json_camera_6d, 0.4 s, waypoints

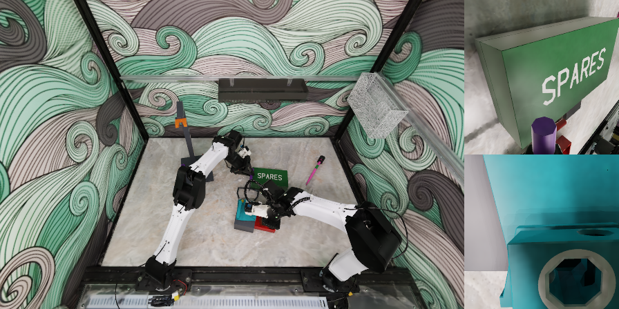R 137 284 854, -26 59 76, 23 -73 64, 12. L 90 92 961, 66 59 46, 72 -33 -61, 13. Camera 879, 0 -64 -77
{"right": {"position": [0.137, 0.284, 0.854], "rotation": [-0.938, -0.341, -0.059, 0.226, -0.733, 0.641], "gripper": 0.012}, "left": {"position": [0.090, 0.092, 0.961], "rotation": [0.207, -0.738, 0.642, 0.719, -0.330, -0.612], "gripper": 0.013}}

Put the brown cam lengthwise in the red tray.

{"right": {"position": [0.129, 0.279, 0.863], "rotation": [-0.932, -0.351, -0.089, 0.223, -0.751, 0.621], "gripper": 0.024}, "left": {"position": [0.090, 0.092, 0.960], "rotation": [0.207, -0.738, 0.642, 0.719, -0.331, -0.612], "gripper": 0.000}}
